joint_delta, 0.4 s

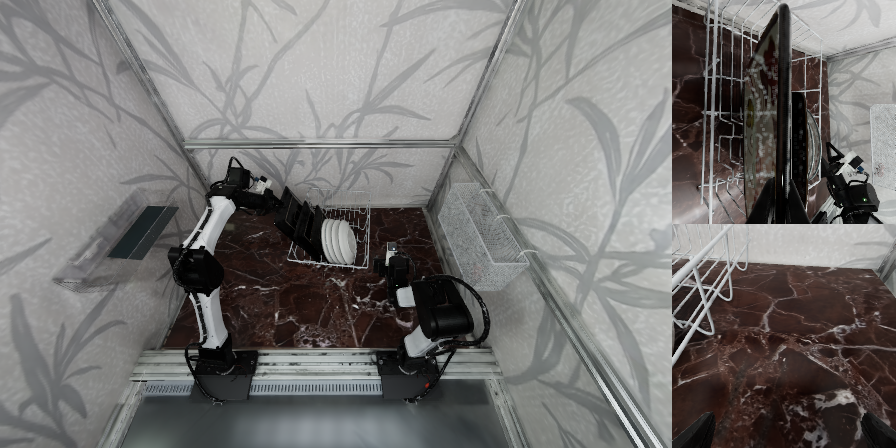R joints 6 91 20 45 10 -1, 376 -291 77, 90 -7 -44, -4 -100 8, 94. L joints -5 120 122 -56 43 -27, 498 144 273, 37 -72 -59, -6 -65 76, 7. Camera -127 -72 905, 64 1 -77, 0 -100 -1

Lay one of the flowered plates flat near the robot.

L498492494507519503493
